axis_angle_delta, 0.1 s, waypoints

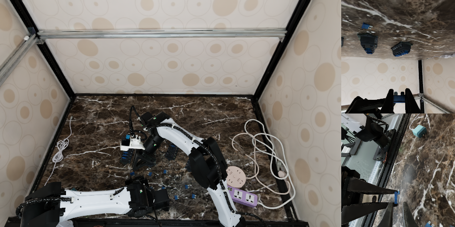R 237 68 158, -53 62 -57, 83 26 -49, 15. L 201 77 131, 78 26 -57, -32 95 0, 16. Camera -100 -74 929, 62 -1 -79, -2 -100 -1

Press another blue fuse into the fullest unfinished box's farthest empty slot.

right position: -1.7 1.3 -1.4; rotation: -0.47 -0.49 0.73 1.6; gripper: 1.6
left position: -0.1 0.1 -0.1; rotation: -0.52 -0.36 0.78 0.3; gripper: 1.0
